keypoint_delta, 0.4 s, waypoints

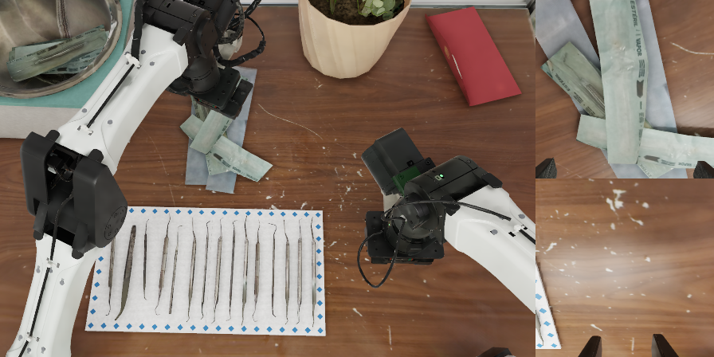R 195 762 208, 0 100 -1, 100 0 -2, 35. L -85 753 470, 8 99 15, 90 -1 -44, 92. Camera 850, 1 92 40, 100 -1 0

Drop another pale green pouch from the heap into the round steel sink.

R500500500496500500505499500 L511535501494503483482501479
